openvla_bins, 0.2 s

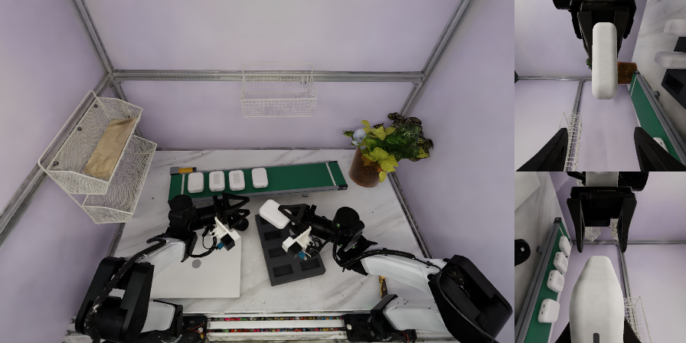R 75 121 756, -91 -33 27, 1 -65 -76, 27. L -37 106 762, 96 -20 20, -2 65 76, 60. Camera 887, 1 -64 -77

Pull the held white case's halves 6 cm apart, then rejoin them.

128 128 128 129 127 127 32 131 128 129 128 126 125 163
